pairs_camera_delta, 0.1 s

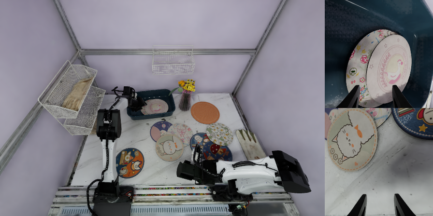R 131 317 777, -18 17 97, 91 39 10, 39. L -140 -15 1069, 50 14 85, 76 -54 -36, 44. Camera 877, 0 -64 -77

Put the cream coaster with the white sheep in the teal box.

R: position x=+0 y=+0 z=+0 rotation rx=-0.1 ry=+0.1 rz=-0.1 grip=-1 | L: position x=-3 y=-25 z=-52 rotation rx=+0.7 ry=-0.3 rz=-0.4 grip=-6
